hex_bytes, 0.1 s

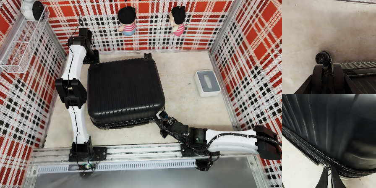R 80 822 312, -67 40 62, 68 0 74, 8. L -295 746 665, -4 93 35, 99 0 12, 44. Camera 930, 0 86 50, 100 1 0

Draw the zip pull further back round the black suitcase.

80782D80084D822805FFF8008008008047FC7FAFD9
